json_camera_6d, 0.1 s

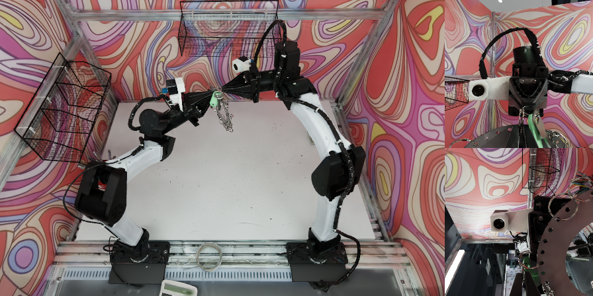R 13 -172 714, -98 19 -7, 5 56 83, 2. L -31 -156 729, 86 -47 -20, 28 77 -58, 3. Camera 937, -2 -56 -83
{"right": {"position": [0.013, -0.172, 0.714], "rotation": [-0.198, -0.806, 0.558, 0.050, 0.560, 0.827], "gripper": 0.002}, "left": {"position": [-0.031, -0.156, 0.729], "rotation": [-0.423, -0.439, -0.793, 0.281, 0.768, -0.575], "gripper": 0.003}}

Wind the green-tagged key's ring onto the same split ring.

{"right": {"position": [0.014, -0.170, 0.720], "rotation": [-0.206, -0.790, 0.577, 0.057, 0.579, 0.813], "gripper": 0.000}, "left": {"position": [-0.027, -0.152, 0.735], "rotation": [-0.402, -0.478, -0.781, 0.264, 0.757, -0.598], "gripper": 0.000}}
